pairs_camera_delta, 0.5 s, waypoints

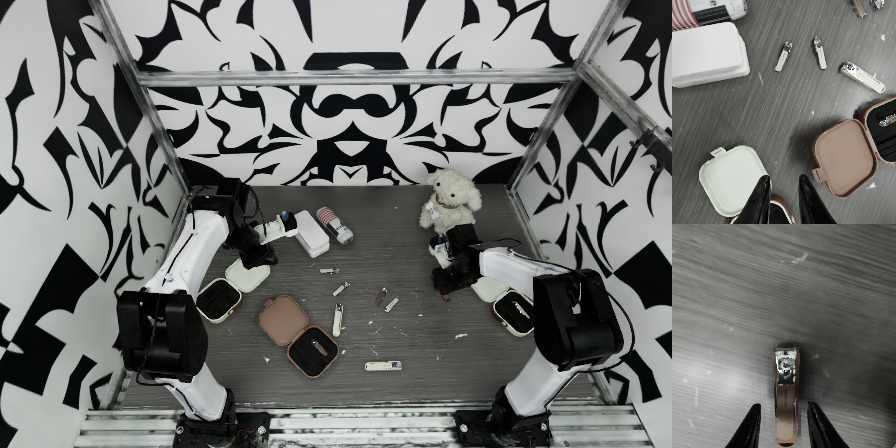R 298 168 965, -9 41 91, 95 -25 21, 32. L -158 82 847, 39 44 81, 40 71 -58, 18. Camera 885, 1 -63 -78

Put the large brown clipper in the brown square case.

R: position x=+0 y=+5 z=+7 rotation rx=-0.9 ry=+0.5 rz=+0.4 grip=+1 | L: position x=+0 y=+0 z=+0 grip=-1
